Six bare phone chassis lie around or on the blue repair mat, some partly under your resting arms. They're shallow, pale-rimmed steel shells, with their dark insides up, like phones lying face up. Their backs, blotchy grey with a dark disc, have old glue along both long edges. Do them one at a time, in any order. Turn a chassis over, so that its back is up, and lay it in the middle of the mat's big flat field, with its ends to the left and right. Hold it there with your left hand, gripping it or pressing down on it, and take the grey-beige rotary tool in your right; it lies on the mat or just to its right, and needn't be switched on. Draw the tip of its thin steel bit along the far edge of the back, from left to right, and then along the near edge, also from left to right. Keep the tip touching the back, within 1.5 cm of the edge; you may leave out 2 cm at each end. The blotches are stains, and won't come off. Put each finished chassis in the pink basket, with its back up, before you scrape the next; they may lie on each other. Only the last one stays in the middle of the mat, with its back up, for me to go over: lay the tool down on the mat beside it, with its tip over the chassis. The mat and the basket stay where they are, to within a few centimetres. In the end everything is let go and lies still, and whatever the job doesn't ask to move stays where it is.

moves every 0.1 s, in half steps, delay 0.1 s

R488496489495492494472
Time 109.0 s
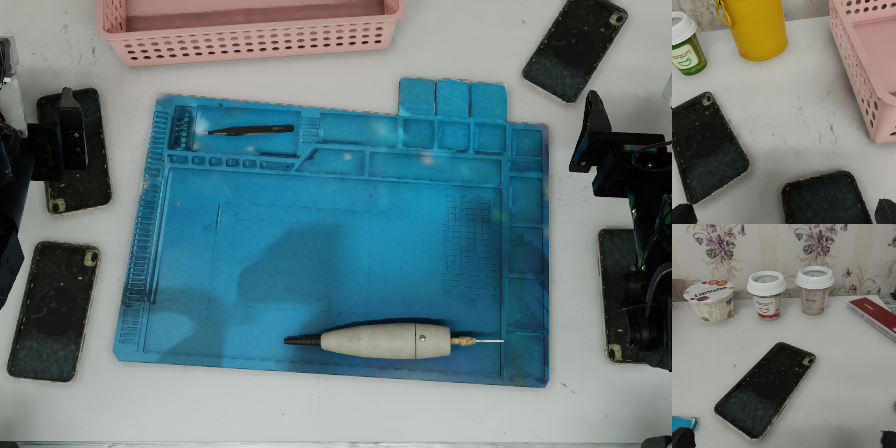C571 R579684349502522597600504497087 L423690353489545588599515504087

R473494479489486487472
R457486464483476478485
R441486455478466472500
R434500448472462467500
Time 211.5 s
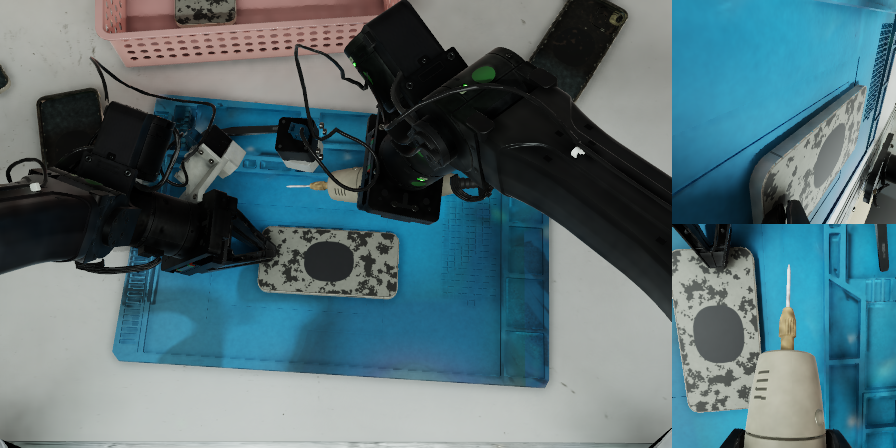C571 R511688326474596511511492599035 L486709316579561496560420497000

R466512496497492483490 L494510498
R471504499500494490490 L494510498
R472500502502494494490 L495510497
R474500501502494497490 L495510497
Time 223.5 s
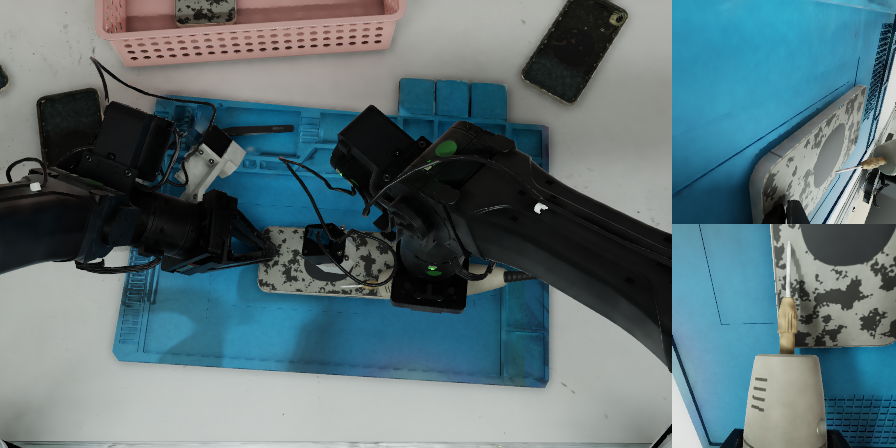C571 R527699305504600495514504599035 L486709316579561496560420497000

R551504480493510493490 L495510497
R551504480493510493490 L495510497
R551504480493510493490 L494510498
R542484479502508501490 L495510497
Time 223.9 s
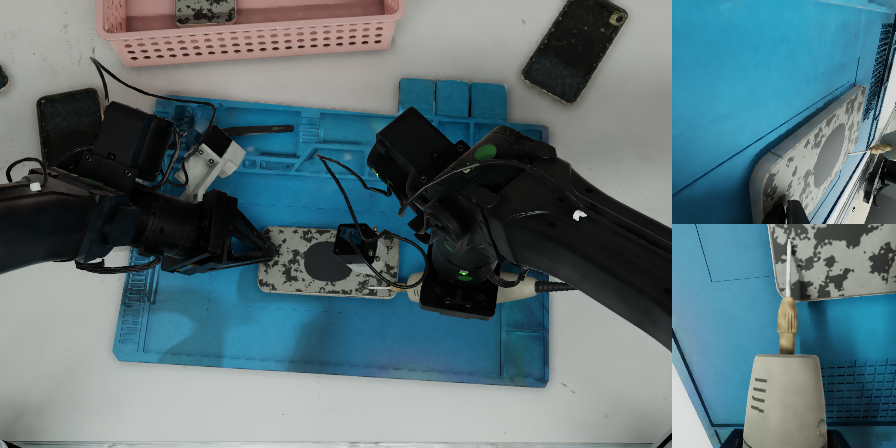C571 R533699303505600494519505598035 L486709316579561496560420497000

R535464478510504507490 L495510497
R520474502513504519490 L495510497
R509494529512506528490 L495510497
R502522548507508535490 L495510497
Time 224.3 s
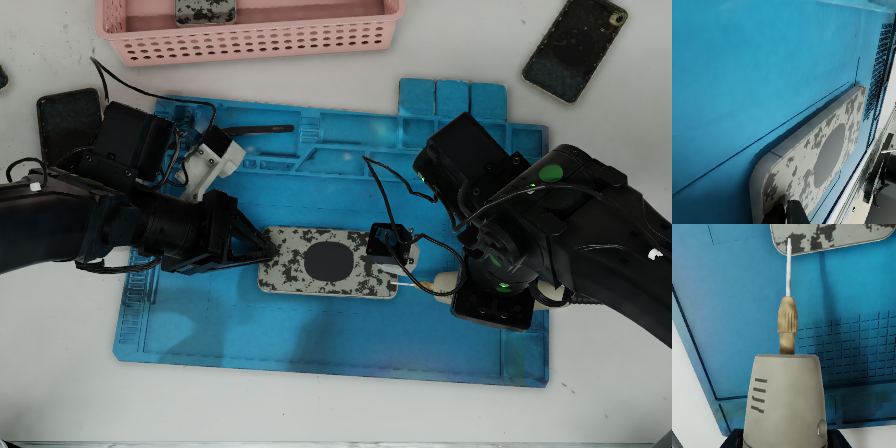C571 R540694303497600502525499597035 L486709316580561496560420497000

R489532556508504540490 L495510497
R479528561512502545490 L495510497
R472524566515500548490 L495510497
R470528562515498545490 L495510497
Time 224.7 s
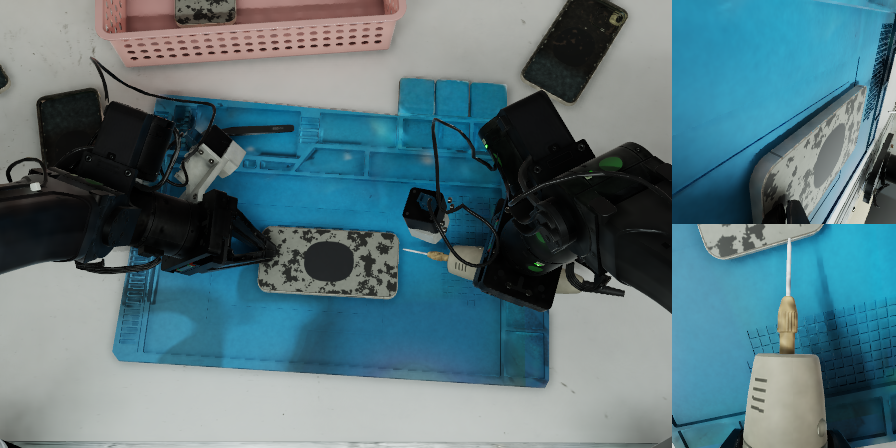C571 R543700311480598507533501594035 L486709316580561496560420497000

R469532554514496539490 L495510497
R470536542510494534490 L495510497
R470532535509494529490 L495510497
R475522529508494523490 L494510498
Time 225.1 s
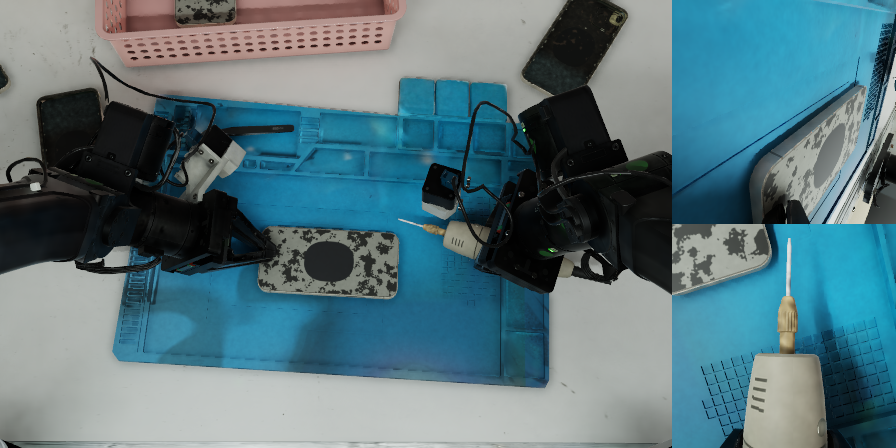C571 R542705317466593512536501593035 L486709316580561496560420497000

R475518524506494519490 L495510497
R478518521504494518490 L495510497
R483520517501496516490 L495510497
R485522514501496516490 L495510497
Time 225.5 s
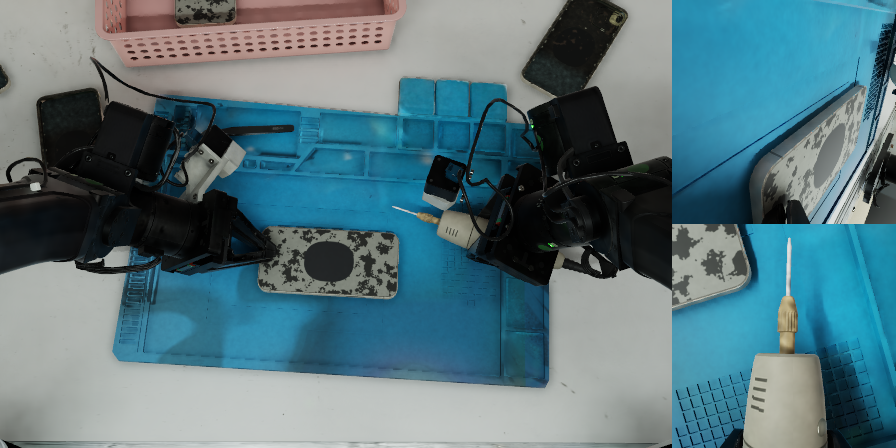C571 R540707320460591515536500593035 L486709316580561496560420497000

R485522514502496514490 L495510497
R484522513502496514490 L495510497
R484516508501494513490 L495510497
R485510507500494510490 L495510497
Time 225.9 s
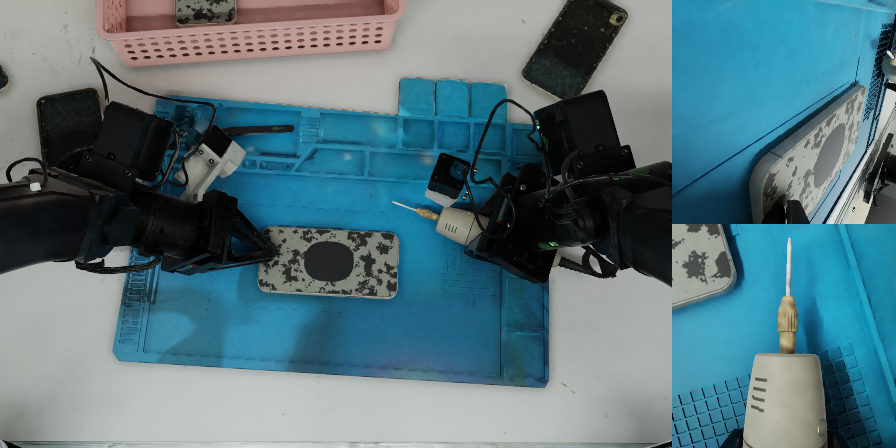C571 R540709322457589517537500593035 L486709316579561496560420497000

R485508504500494507490 L495510497
R484508501498494506490 L495510497
R486508500498494506490 L495510497
R486510500498494506490 L495510497
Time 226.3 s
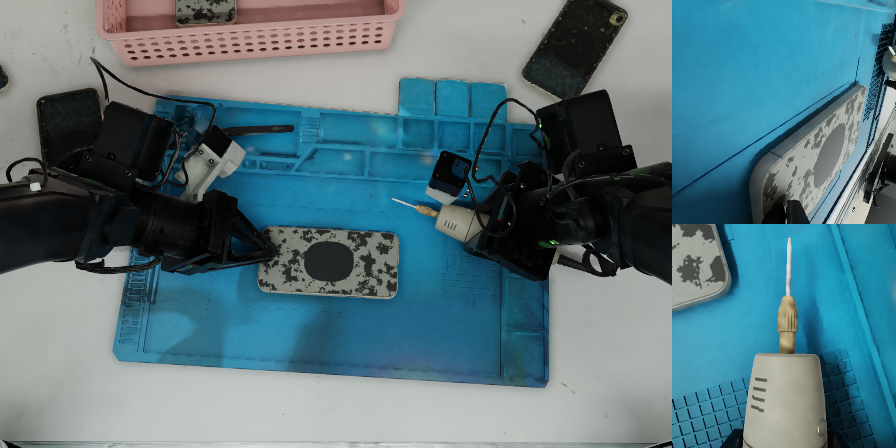C571 R540709322456588517536500593035 L486709316580561496560420497000

R488506499498496506490 L495510497
R490502500 L495510497
R494500501 L495510497
L495510497
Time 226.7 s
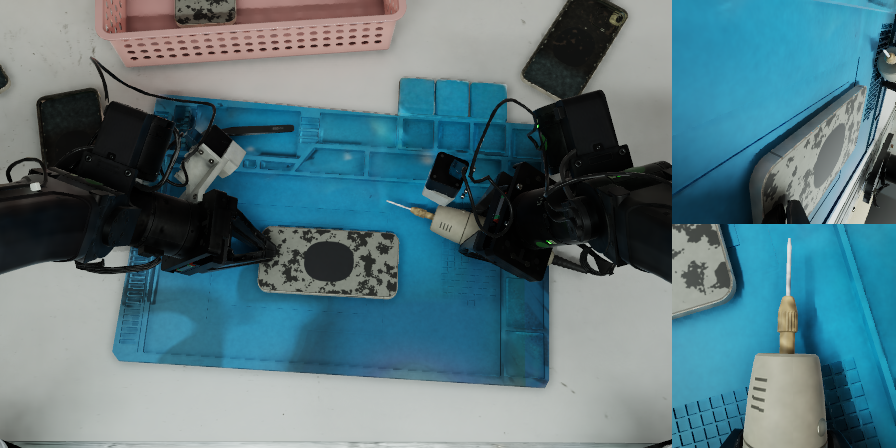C571 R539710322454587516535501594035 L486709316580560496560420497000

L495510497
L495510497
L495510497
R501500498498500499524 L495510497
R501500498498500499524 L495510497
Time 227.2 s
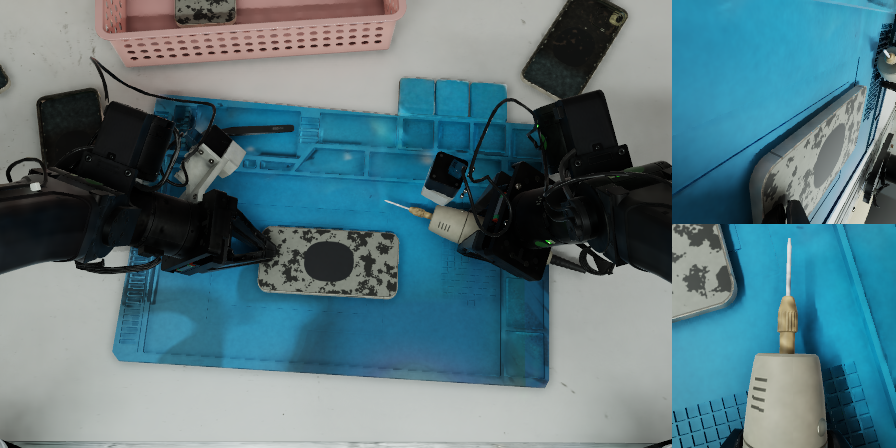C571 R538710322453587516535502594036 L486709316580560496560420497000

R501500498498500499522 L495510497
L495510497
L495510497
L495510497
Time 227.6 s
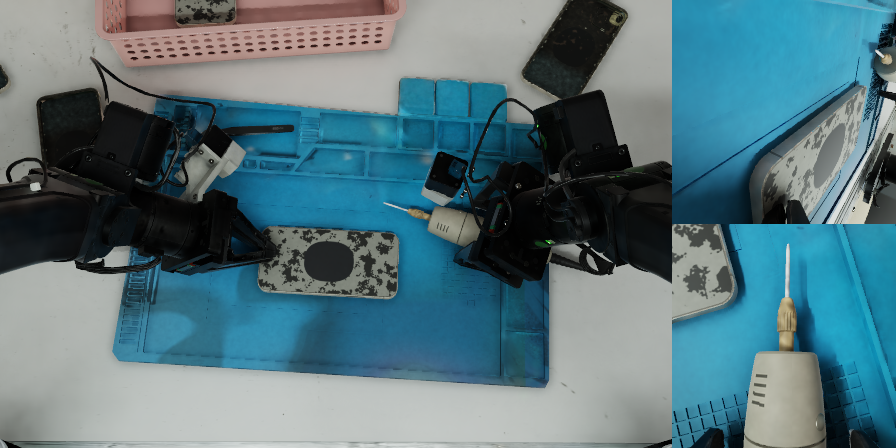C571 R538710322453587515535502594058 L486709316580560496560420497000

R502466501 L485482497
R502434501 L477452498
R507398515503512500528 L474420499509506504540
R513378524506522502528 L477390501522516501540
R524412532502538501515 L499400502535528496540
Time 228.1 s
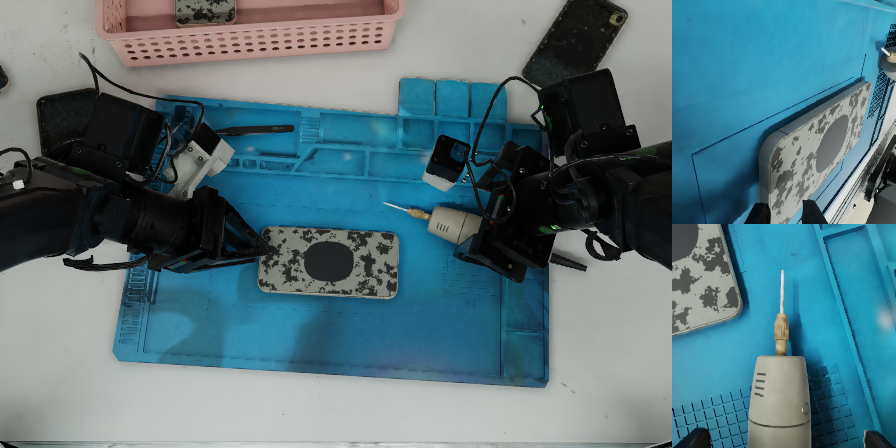C571 R538698325453586518536500593086 L482704316575565496565424497039

R535454537497550500500 L515428496541534495540
R543488543494560501500 L522458486540538496540
R543494550496564502500 L528466488542540496521
R541490563502566504500 L534458497548542495505
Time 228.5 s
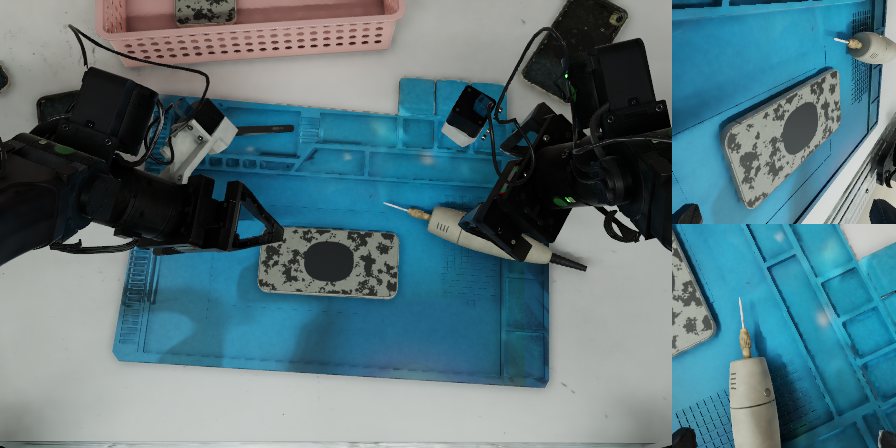C571 R542693330457586526556503583086 L483699316573568495566428476086

R541488571505566503500 L538452505552540493500
R541488576508566503500 L537452507555540492500
R542488579508568503500 L537450507553542491500
R541482583510568503500 L537448509556542491500
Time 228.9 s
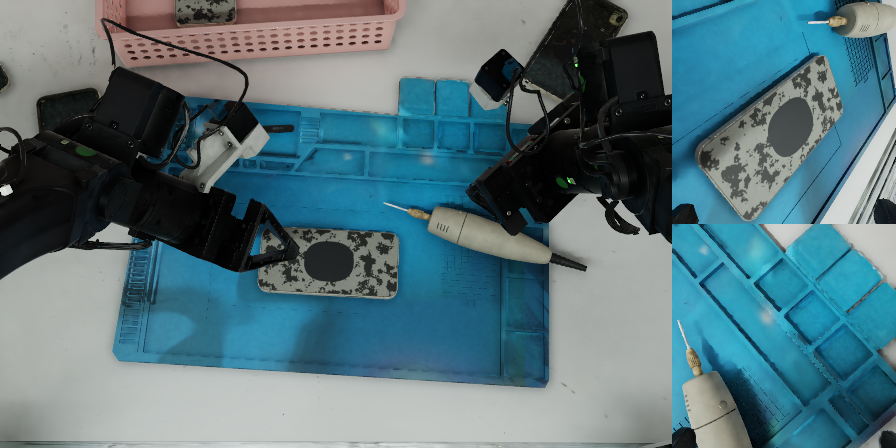C571 R547694337465587536577505564086 L487698315570571495561437452086

R543476585512568504500 L541444512557542489500
R545476586512568504500 L540448506557542489500
R546476584512570504500 L540446509557542489500
R546476584512570504500 L542442513558542487500
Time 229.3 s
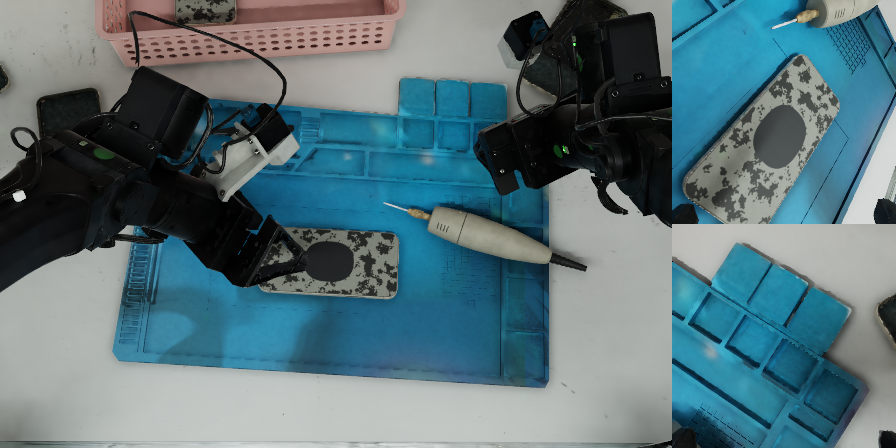C571 R551693346476586545592505540086 L490697315568573496551449431086

R545476581515570503500 L543440516558542487500
R546476580515570503500 L544440514558542487500
R549476579515570503500 L545440512558544487500
R548474578515570503500 L545440512558544487500
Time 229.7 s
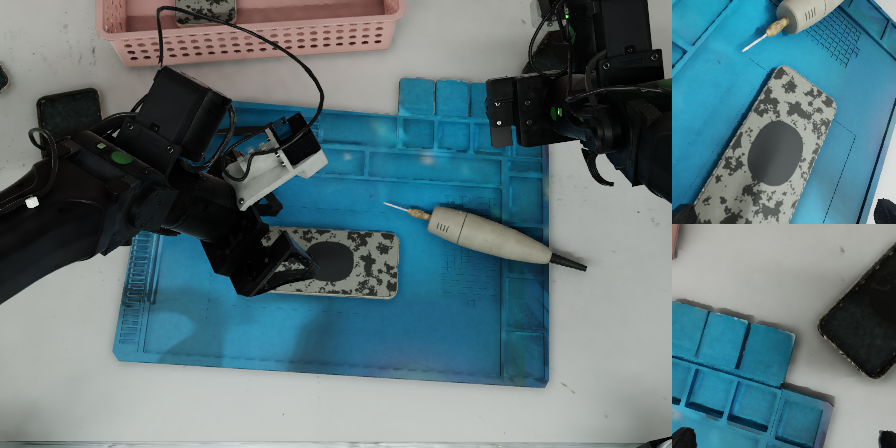C571 R555693354487586550599506515086 L494695315566575498539463416086

R548474578515570503500 L545438512558544487500
R548480574513570502500 L545446512558542487500
R548488566512570501500 L545452512556542486500
R542492545508554499500 L538452512545532485500
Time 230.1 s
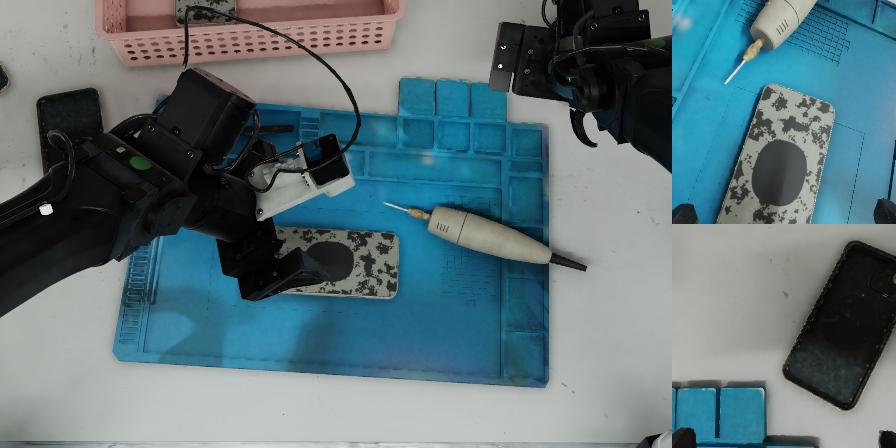C571 R560692366503584554598508483086 L498694316565576502520485403086

R539498535508548499500 L536460511540530485500
R537500531508544499500 L535466510536528484500
R533500536508540499500 L534470507535526486500
R530498534508536499500 L532474503529524486500
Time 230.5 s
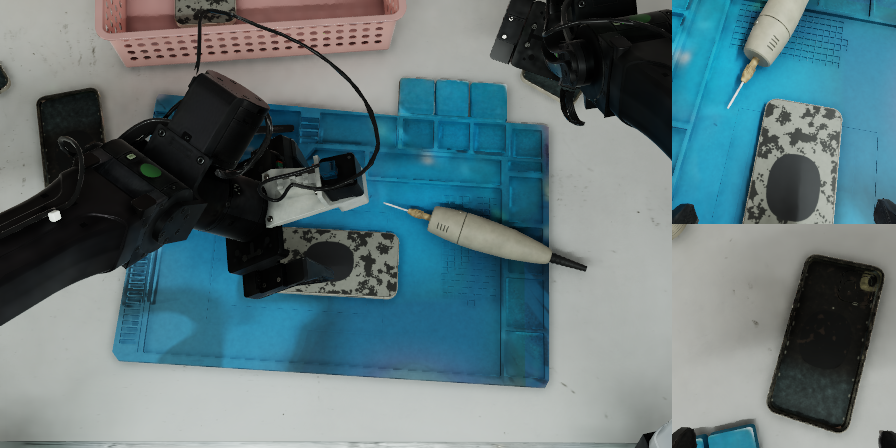C571 R563694370511584553593509466086 L501693317566575506510499400086

R529494525508530496500 L526478501524520487500
R528492523508528496500 L523484499518518488500
R528492523508526496500 L522488496518518488500
R527496524508526496500 L523490495515518489500
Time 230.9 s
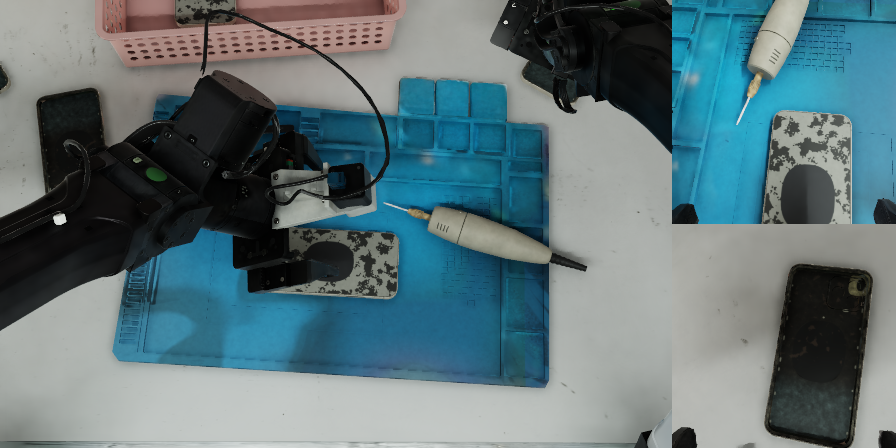C571 R564695372516584552590510457086 L502693318566575508504507400086

R528498523508526496500 L523492492515518489500
R528496520508524496500 L522488493515516489500
R526492516509520494500 L519486494511514488500
R522486513507516493500 L519482494508512489500
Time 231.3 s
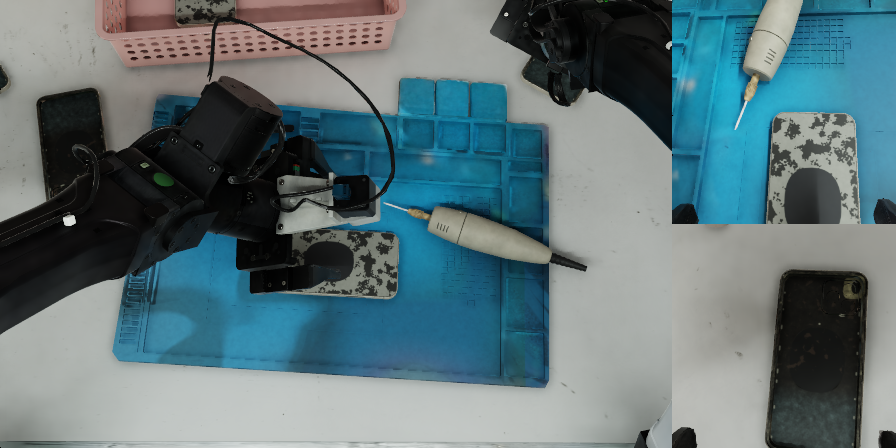C571 R565697374518584551587510452086 L503694318566575509500512401086

R522486513507514493500 L516480494506510487500
R521486512507512493500 L516480494506510487500
R519488511507512493500 L516478494506510487500
R517490510506510495500 L515480493505508489500
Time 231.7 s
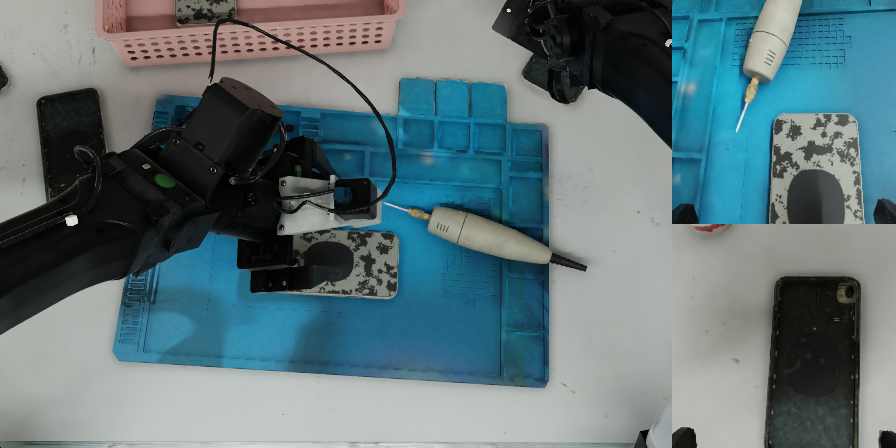C571 R566696374521583551585509449086 L504694318567574509499514401086

R511492508505506496500 L511482491503506490500
R508494506 L509484491500504493500
R504496505 L506484495501504496500
R499496504 L504486498
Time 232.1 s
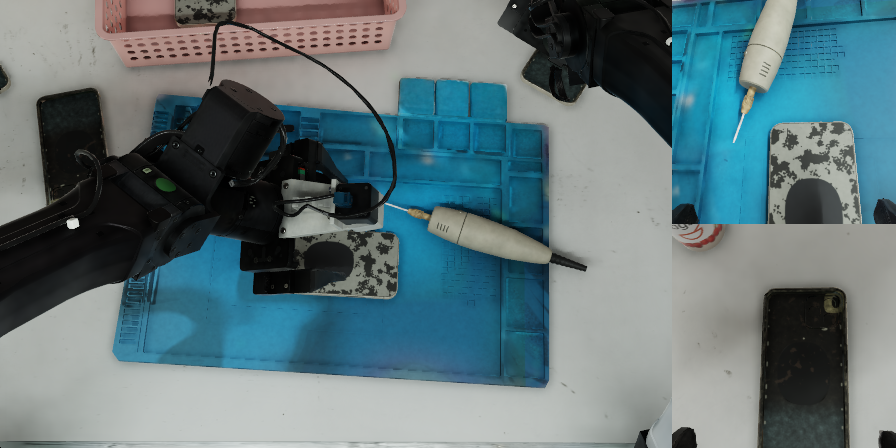C571 R568696375524582551584508447086 L505693317569572508496514401086

R498498503 L502490501
R498498503 L500494503
L500496503
L500498503
